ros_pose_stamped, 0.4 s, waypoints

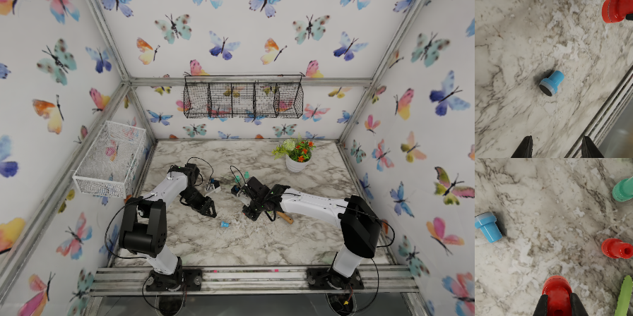R 245 22 90, 25 34 -91, 83 -56 1, 17. L 224 176 102, -22 -51 -83, -53 -65 54, 42. Camera -128 75 887, 64 -1 -77, -1 -100 1
right_pose: {position: {x: 0.2453, y: 0.0216, z: 0.0896}, orientation: {x: -0.863, y: -0.457, z: -0.192, w: 0.094}}
right_gripper: {position: 0.0165}
left_pose: {position: {x: 0.2245, y: 0.1760, z: 0.1018}, orientation: {x: 0.909, y: -0.298, z: -0.025, w: 0.290}}
left_gripper: {position: 0.0419}

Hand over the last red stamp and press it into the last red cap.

right_pose: {position: {x: 0.2934, y: -0.1273, z: 0.1247}, orientation: {x: -0.884, y: -0.407, z: -0.210, w: 0.091}}
right_gripper: {position: 0.0000}
left_pose: {position: {x: 0.2232, y: 0.1585, z: 0.0913}, orientation: {x: 0.820, y: -0.525, z: 0.047, w: 0.223}}
left_gripper: {position: 0.0425}
